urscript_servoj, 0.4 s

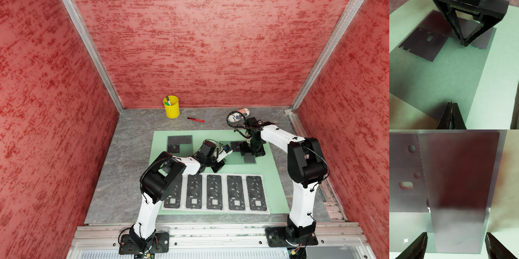R joints 14 119 86 -55 -1 15, 382 -213 23, 2 1 -100, -3 -100 -1, 67. L joints -40 122 65 15 20 17, 359 -72 19, 31 -71 -63, -92 -40 0, 3. Camera -86 87 883, 61 -1 -79, -4 -100 -2
servoj([0.2363, 2.0836, 1.4979, -0.9531, -0.0242, 0.2635]) # right
rq_move(75) # right
servoj([-0.6897, 2.1271, 1.1427, 0.2646, 0.3562, 0.2982]) # left
rq_move(246) # left

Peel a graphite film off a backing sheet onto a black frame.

servoj([0.2338, 2.0965, 1.4856, -0.9488, -0.0227, 0.2616]) # right
rq_move(76) # right
servoj([-0.6947, 2.1371, 1.1468, 0.2484, 0.3435, 0.2976]) # left
rq_move(247) # left
